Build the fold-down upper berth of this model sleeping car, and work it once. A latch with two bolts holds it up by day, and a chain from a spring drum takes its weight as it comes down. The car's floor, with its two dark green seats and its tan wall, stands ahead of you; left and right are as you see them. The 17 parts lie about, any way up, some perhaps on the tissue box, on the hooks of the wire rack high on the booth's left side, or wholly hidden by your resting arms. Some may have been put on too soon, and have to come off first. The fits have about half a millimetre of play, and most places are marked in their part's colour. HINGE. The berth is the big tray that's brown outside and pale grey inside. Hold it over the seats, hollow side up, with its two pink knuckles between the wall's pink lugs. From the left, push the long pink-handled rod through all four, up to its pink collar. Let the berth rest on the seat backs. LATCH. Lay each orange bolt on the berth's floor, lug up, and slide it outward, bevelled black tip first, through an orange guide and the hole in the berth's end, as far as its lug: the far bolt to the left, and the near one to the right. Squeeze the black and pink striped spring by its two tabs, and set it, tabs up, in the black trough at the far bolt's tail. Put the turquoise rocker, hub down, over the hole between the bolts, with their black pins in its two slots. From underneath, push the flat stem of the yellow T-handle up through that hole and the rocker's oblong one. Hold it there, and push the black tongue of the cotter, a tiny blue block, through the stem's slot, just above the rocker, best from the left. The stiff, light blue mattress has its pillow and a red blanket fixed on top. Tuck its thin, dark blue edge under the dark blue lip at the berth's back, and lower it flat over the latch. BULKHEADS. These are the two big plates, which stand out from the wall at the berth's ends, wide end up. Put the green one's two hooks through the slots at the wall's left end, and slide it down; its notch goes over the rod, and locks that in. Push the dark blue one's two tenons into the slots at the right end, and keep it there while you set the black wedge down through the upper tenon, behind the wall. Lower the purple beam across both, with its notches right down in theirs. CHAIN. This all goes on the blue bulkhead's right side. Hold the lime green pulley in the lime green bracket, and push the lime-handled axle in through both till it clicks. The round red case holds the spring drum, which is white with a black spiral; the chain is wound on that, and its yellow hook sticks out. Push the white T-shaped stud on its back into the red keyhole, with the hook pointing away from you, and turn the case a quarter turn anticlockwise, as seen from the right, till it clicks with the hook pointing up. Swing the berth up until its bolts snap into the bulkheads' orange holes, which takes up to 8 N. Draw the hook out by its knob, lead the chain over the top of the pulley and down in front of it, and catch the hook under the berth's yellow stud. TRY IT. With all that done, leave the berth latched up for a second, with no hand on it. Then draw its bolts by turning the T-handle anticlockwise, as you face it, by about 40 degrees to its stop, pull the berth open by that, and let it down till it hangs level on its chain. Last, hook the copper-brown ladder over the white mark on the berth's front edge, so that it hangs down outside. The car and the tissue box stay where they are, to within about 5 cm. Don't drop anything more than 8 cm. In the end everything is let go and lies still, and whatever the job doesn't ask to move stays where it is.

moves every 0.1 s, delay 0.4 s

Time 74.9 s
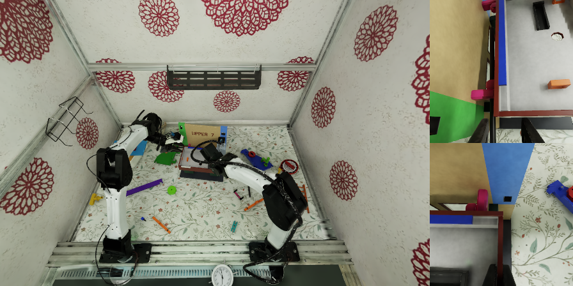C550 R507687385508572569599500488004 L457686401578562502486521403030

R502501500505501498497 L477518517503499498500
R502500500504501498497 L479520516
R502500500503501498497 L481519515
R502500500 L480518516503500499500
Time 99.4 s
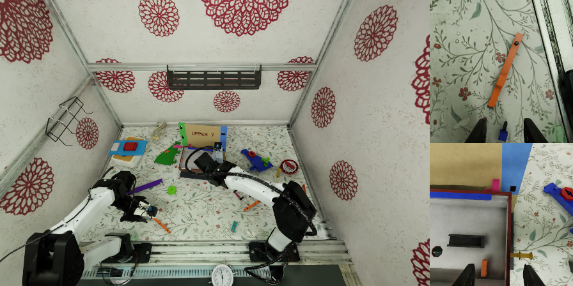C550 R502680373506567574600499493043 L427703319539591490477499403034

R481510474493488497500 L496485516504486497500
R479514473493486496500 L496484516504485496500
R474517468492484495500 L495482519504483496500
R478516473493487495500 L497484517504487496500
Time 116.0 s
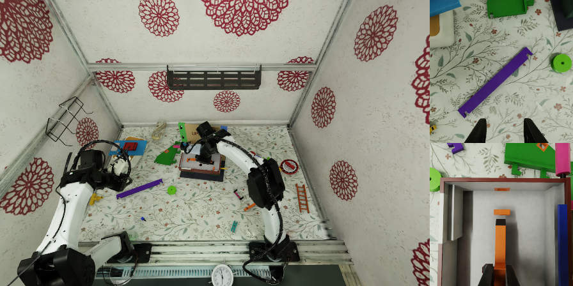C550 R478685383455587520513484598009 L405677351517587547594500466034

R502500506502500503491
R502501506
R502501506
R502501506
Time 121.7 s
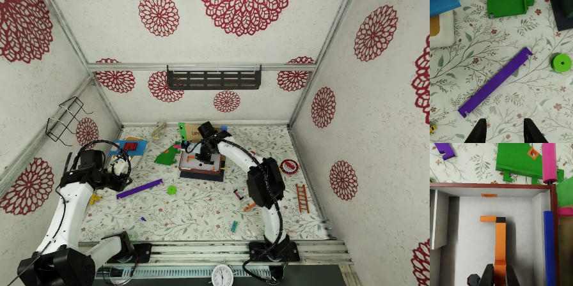C550 R477686387451584524513480597009 L405677351517587547594500466034

R498510497497499498491
R498510496497499498491
R498510494497499498491
R498510494497499498491
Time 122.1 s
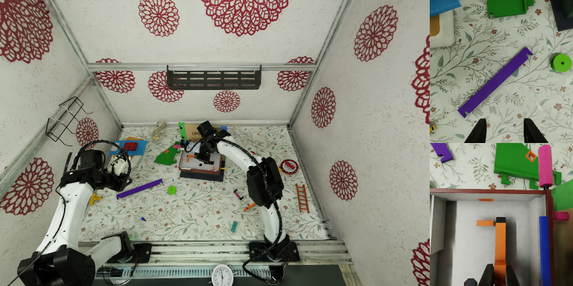C550 R476685388450583524513479597009 L405677351517587547594500466034

R498510494497499498491
R499510495497499498491
R500510496497500498491
R500509496497500498491
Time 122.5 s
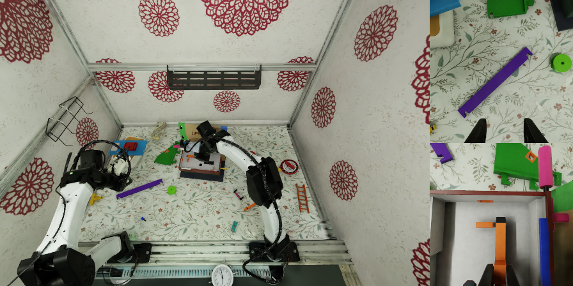C550 R475685388450583524513480597009 L405677351517587547594500466034

R500507497
R501505497
R501504497
R501502497
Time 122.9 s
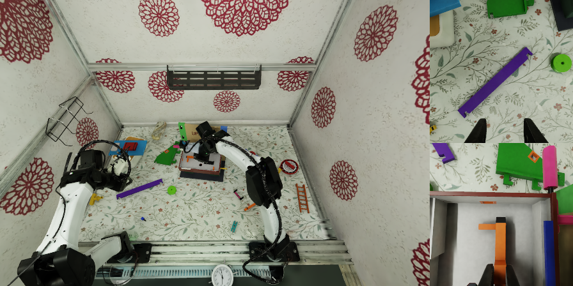C550 R475686388450584523513480597009 L405677351517587547594500466034

R501502497
R501502497
R501502497
R501502497
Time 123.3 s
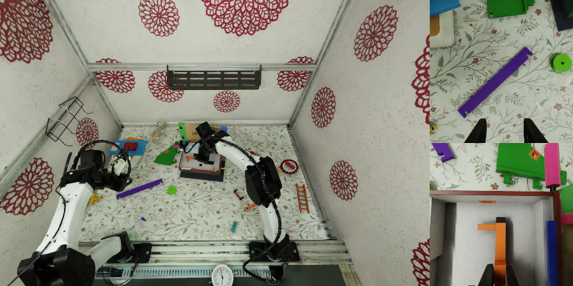C550 R475687388451584523513481597009 L405677351517587547594500466034

R501502497
R500502498
R500501498
R500501498
R500501498
R500501498
R500502498
R500502498
R500501498
R500501498
R500501498
R500501498
R494501499
R489501499500499501491
R489501500
R488500500500498502491
R487498500500496502491
R487498499500498502491
R488497499500500503491
R489496498500501504491
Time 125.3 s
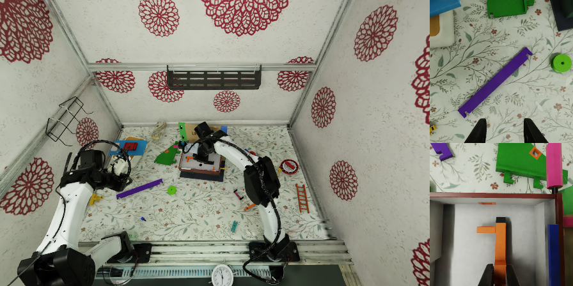C550 R474688388452585523513481597009 L405677351517587547594500466034

R488496498500502504491
R487496498500501503491
R486496499500499503491
R485496499500499504491
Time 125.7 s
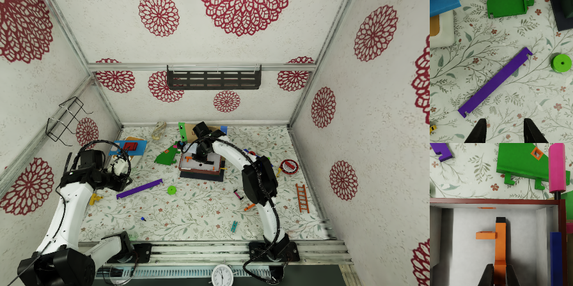C550 R473688388453585522513481597009 L405677351517587547594500466034

R484496499500498504491
R484496499500498504491
R483496499500498504491
R485496498500499504491
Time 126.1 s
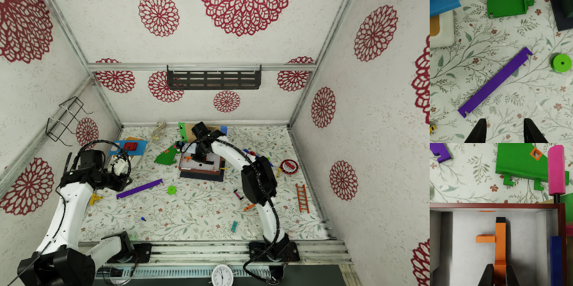C550 R472688389454586523513481597009 L405677351517587547594500466034

R487497498500499504491
R487497498500498504491
R487497498500498504491
R487496498500498504491
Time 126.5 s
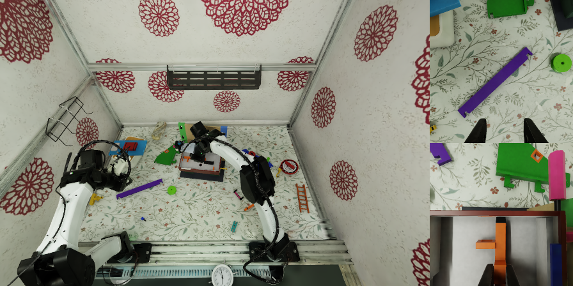C550 R471688389454586523513481597009 L405677351517587547594500466034

R487497498501498504491
R487497499501498504491
R487497499501498504491
R491497498501498504491
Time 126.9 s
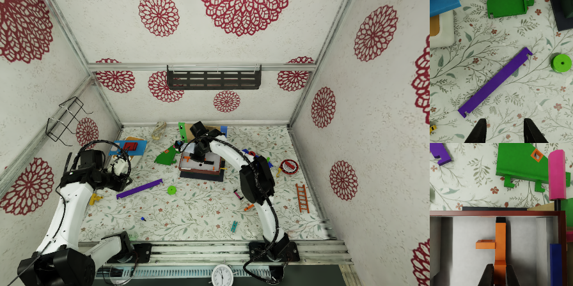C550 R471688389454586522513482597009 L405677351517587547594500466034

R495497498501498504491
R495497498501498504491
R498497497501498504491
R501497497501498504491
R503497497501498504491
R505497496500498504491
R508497496499498503491
R510498496499498503491
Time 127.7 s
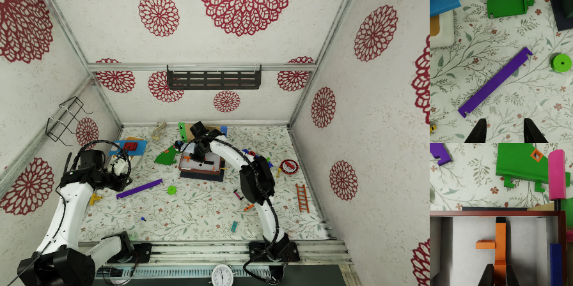C550 R471688389454586523514481597009 L405677351517587547594500466034

R509497496499498503491
R509497496498498502491
R509498496498498502491
R509498496497498502491
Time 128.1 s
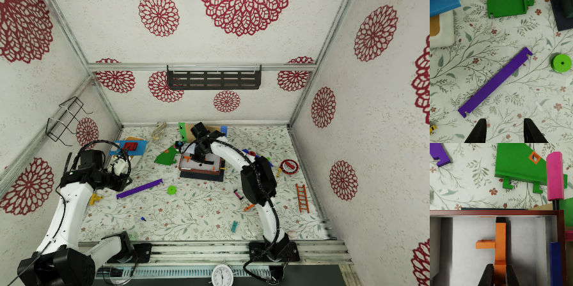C550 R471688389453585524514480597009 L405677351517587547594500466034

R509498496497498502491
R509498496497498501491
R508498496
R507499496
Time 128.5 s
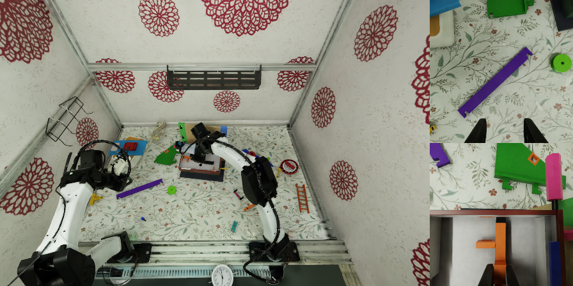C550 R471688389452584525514479597009 L405677351517587547594500466034

R506498496
R504496497
R503496497
R502496497
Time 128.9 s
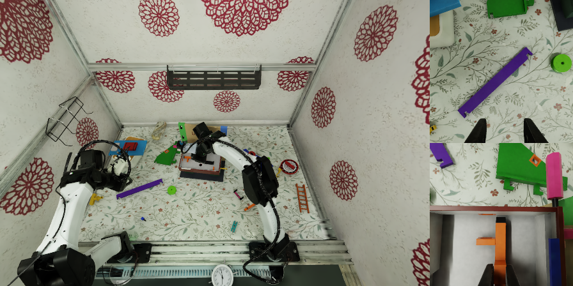C550 R472688389450583523513481597009 L405677351517587547594500466034

R501497497
R500497497
R500497497
R500497497
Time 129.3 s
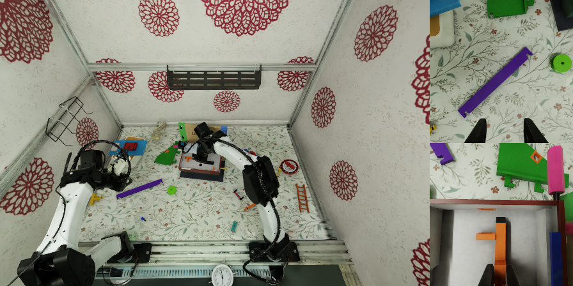C550 R473688388450584522512481597009 L405677351517587547594500466034

R500497497
R500497497
R500497497
R500496497
R500497497
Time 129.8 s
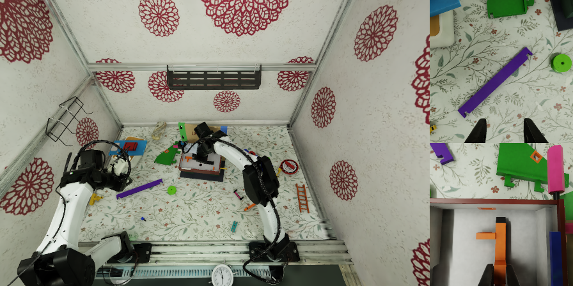C550 R473688388450584522512481597009 L405677351517587547594500466034

R500497497
R500496497
R500497497
R500497497
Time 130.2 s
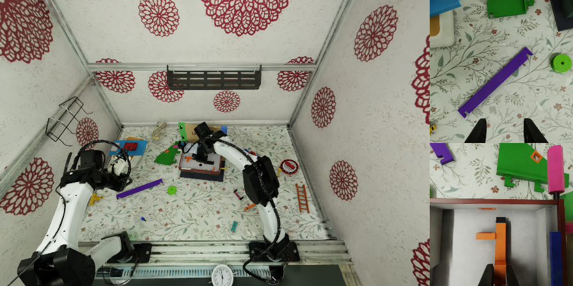C550 R473688388450584522512481597009 L405677351517587547594500466034

R500497497
R500497497
R500497497
R500497497
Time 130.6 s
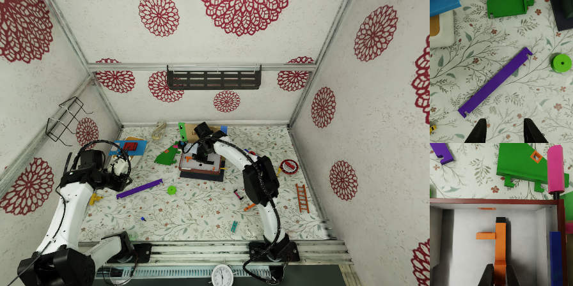C550 R473688388450584522512481597009 L405677351517587547594500466034

R500497497
R498496497500500501491
R497496498
R494496497500504502491
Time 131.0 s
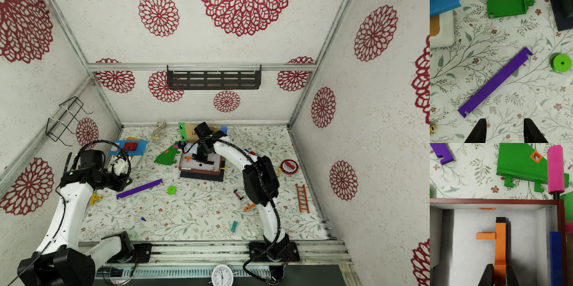C550 R473688388450584522512481597009 L405677351517587547594500466034

R492496497500508503491
R491496498500504502491
R490496499500499501491
R489496499499495500491
R487496500499492499491
R486500500499496500491
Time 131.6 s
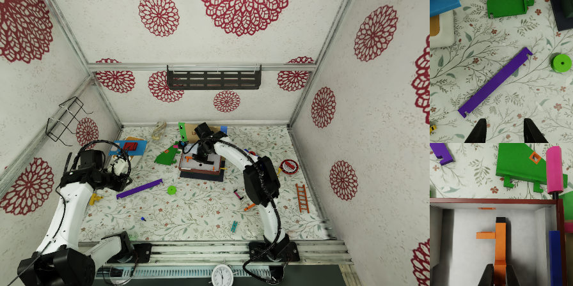C550 R473688388450583523513481597009 L405677351517587547594500466034

R485505500499502502491
R484506506502504502491
R486504517505506502491
R489503522506507501491
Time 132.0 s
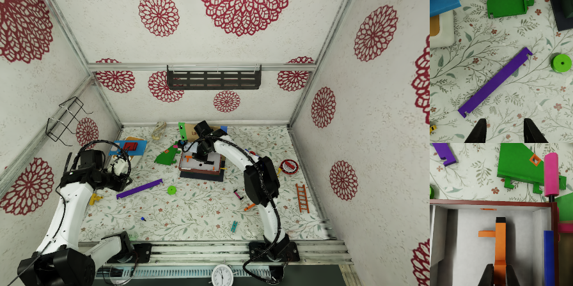C550 R473686387450584520510482598009 L405677351517587547594500466034

R488502525508507502491
R489501528509507502491
R489499530509507503491
R489499530510506503491
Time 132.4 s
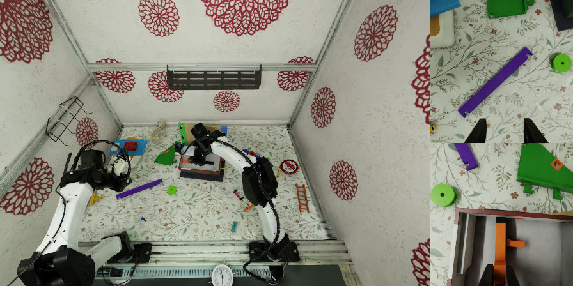C550 R470687381450586513506489599009 L405677351517587547594500466034

R489499530510506503491
R489498530510506503491
R489498530510506503491
R489496529510505503491
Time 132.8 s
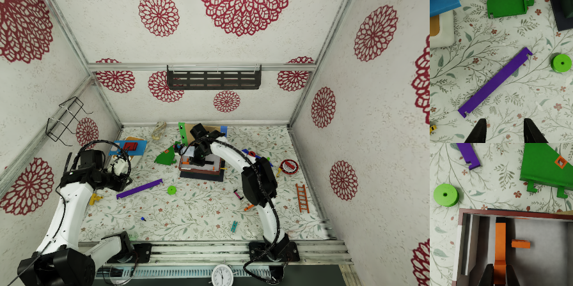C550 R470688380450586512507490599009 L405677351517587547594500466034

R489493525510504504491
R490491523510503504491
R489491522510502505491
R489491521510502505491
